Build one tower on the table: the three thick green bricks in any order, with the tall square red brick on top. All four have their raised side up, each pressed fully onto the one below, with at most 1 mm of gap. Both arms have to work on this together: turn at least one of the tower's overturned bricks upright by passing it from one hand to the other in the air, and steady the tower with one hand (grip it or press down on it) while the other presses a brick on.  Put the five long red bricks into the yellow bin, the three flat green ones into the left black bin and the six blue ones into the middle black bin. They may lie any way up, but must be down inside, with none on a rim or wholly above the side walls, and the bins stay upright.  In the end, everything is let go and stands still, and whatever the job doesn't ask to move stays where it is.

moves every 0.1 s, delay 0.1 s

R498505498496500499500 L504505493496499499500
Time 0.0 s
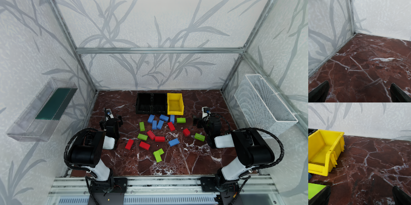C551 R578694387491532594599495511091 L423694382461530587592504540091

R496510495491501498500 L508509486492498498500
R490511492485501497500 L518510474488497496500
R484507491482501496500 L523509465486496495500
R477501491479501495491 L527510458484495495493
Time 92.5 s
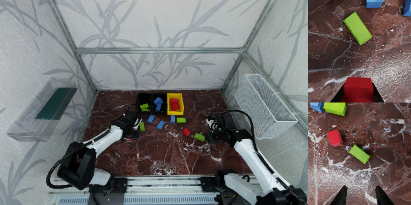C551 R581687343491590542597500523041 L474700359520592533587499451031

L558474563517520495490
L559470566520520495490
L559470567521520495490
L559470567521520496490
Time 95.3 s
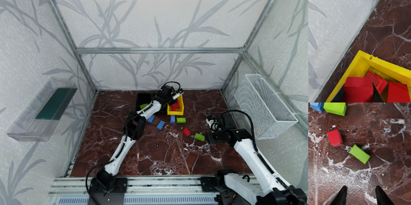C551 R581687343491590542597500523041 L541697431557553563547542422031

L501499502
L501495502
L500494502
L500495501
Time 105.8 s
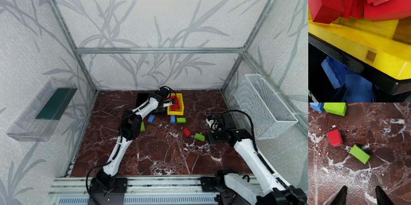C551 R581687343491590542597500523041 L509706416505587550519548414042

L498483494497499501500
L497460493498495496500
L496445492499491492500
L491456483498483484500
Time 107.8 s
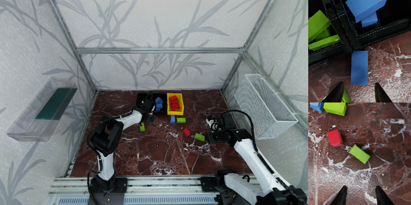C551 R581687343491590542597500523041 L491705386518587545592501460047

L498500498500499497500
L499499499
L499496500
L501494501
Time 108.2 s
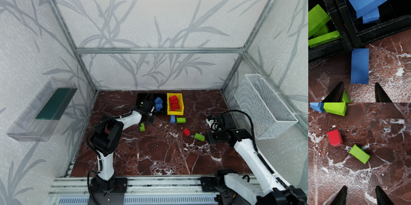C551 R581687343491590542597500523041 L490707385519588544592499461047

L501494501
L501495501
L500497501
hold
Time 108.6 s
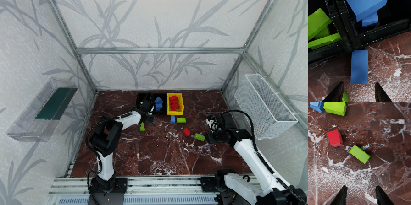C551 R581687343491590542597500523041 L490706385520587545592499461047

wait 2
L502505505
L504510510501500500500
L507520516
L509531522
L508534520
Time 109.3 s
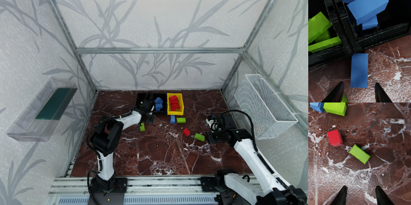C551 R581687343491590542597500523041 L492708388521586546592498461047

L506530515
L505521511
L505516510
L504517508
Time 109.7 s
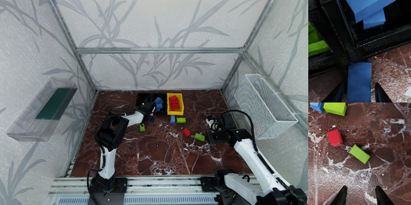C551 R581687343491590542597500523041 L493714391521586546592498462047

L503519506
L502521504
L501523502
L500521500498501502472
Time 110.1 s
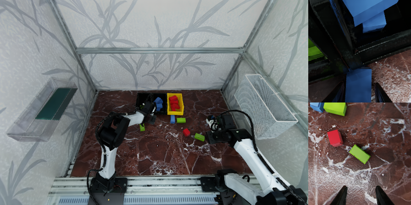C551 R581687343491590542597500523041 L493716393521585548592498462041

L498520498497501503472
L498511497496500503484
L498503497496500503489
L497501490496500503470
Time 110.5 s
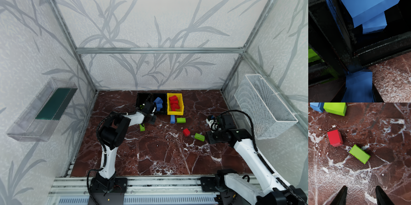C551 R581687343491590542597500523041 L493717393521585547592498462031

L496499483496501503470
L495484479496502503470
L494469478496502503490
L500448490499510504490
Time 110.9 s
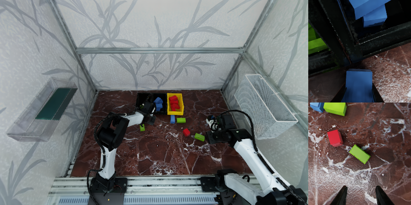C551 R581687343491590542597500523041 L492712389520587545592499462031

L504435499502518505490
L514441523509532507490
L519454540513543509490
L519473550516548511490
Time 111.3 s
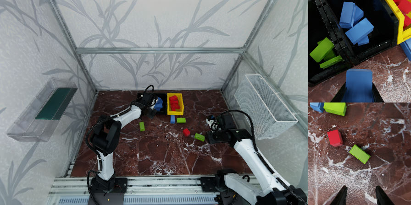C551 R581687343491590542597500523041 L495689396529581550582506443031

L521491553516550514490
L523505550517549515490
L525505550519548514490
L525512545518540511490
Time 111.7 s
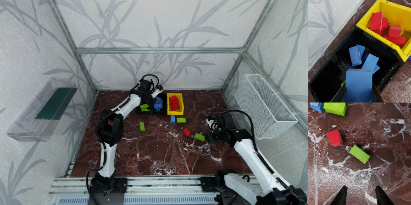C551 R581687343491590542597500523041 L501681420544573552546532417031

L524521540516533509490
L520538527510523507490
L518549519505516505490
L514549511501510503490
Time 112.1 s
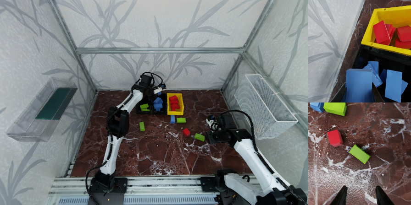C551 R581687343491590542597500523041 L505689429550571550526543413031

L513541509501507501490
L511528507501505500490
L510519505502504499490
L509516503501504499490
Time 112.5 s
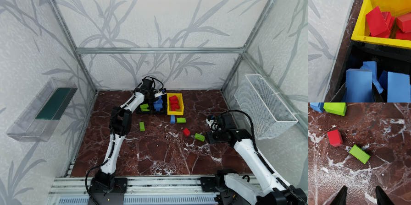C551 R581687343491590542597500523041 L506694430550571549523544413031

L509516502500503499490
L508518500499503500490
L507519499498503500490
L507519499498503500490
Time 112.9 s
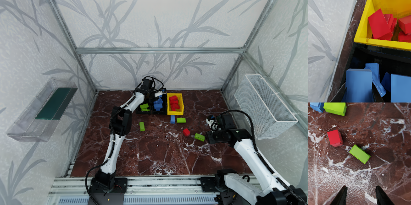C551 R581687343491590542597500523041 L507694431551570550523545414031

L507520499498503500490
L506518499498503500490
L505511499
L504501500
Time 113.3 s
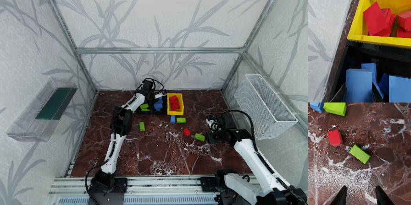C551 R581687343491590542597500523041 L508700431552571547521543412031

L502495500
L501494501
L500496500
L500496500
